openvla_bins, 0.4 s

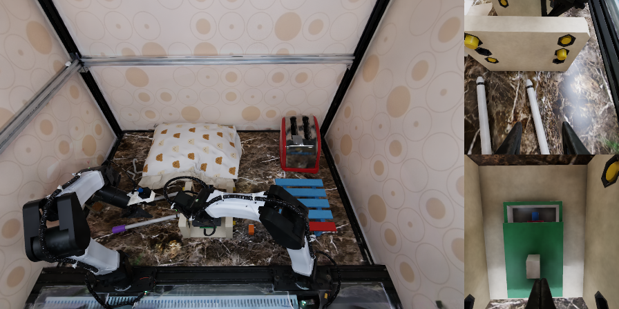R -87 249 836, 2 37 93, 100 1 -2, 3. L -305 208 807, 70 47 53, -2 76 -65, 40. Camera 866, 0 -64 -76

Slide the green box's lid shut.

128 117 138 128 129 127 6 128 128 128 128 128 128 107
